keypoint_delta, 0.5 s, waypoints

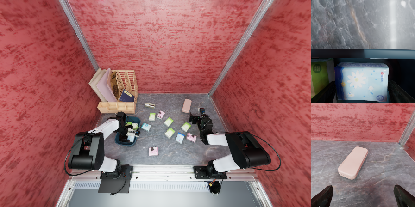R 348 679 445, 7 27 96, 100 -8 -5, 90. L -196 763 283, 25 97 -1, -12 2 -99, 77. Camera 797, 1 77 63, 100 -1 0

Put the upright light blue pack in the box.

R500500500 L504461496498497489497502498
